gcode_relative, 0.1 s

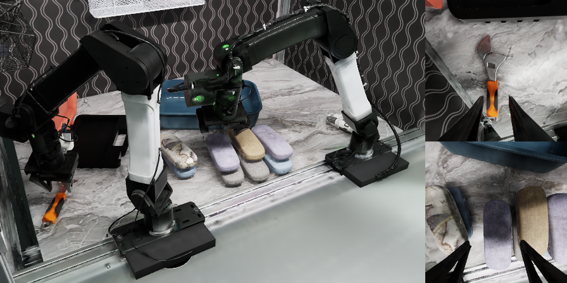R 156 61 112, 36 -11 -93, -26 -96 1, 81. L 207 470 53, 19 -5 -98, -48 -87 -5, 45. Camera -608 517 667, 73 -41 -55, -48 -87 1

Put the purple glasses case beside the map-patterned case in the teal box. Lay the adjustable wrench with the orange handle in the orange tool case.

T1 G91 G1 X0.0 Y0.0 Z0.0 A0.0 B0.0 C0.0 S81.5
T2 G91 G1 X0.2 Y-0.3 Z-0.2 A-0.1 B-0.1 C0.1 S45.5
